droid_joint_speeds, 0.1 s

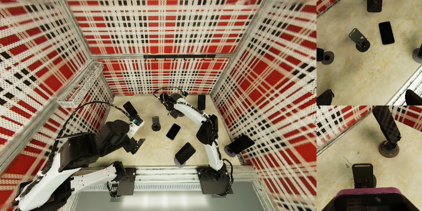R joints 39 128 124 -80 55 86, 437 -131 210, 56 -60 -58, -75 -66 -5, 71. L joints -57 51 81 -78 -14 -5, 144 163 334, 55 -41 -73, -69 -71 -12, 93. Camera -53 54 799, 63 0 -77, 0 -100 0

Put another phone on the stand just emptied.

[0.00, 0.00, 0.00, 0.00, 0.00, -0.02, 0.67, 0.00, 0.00, 0.00, 0.00, 0.00, 0.00, 0.00]
